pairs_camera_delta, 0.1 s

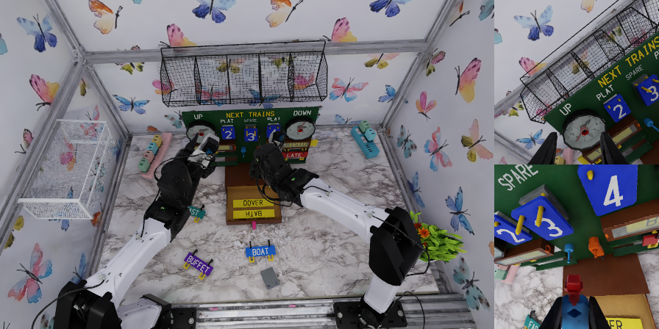R 41 -13 888, -25 -32 91, 91 25 33, 25. L -124 -65 774, 19 -80 57, 82 45 36, 40. Camera 945, -2 -57 -82

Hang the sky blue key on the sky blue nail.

R: position x=-10 y=-2 z=+21 rotation rx=+10.7 ry=+6.7 rz=-1.7 grip=-11 | L: position x=-8 y=+0 z=+7 rotation rx=-4.6 ry=-0.2 rz=-2.2
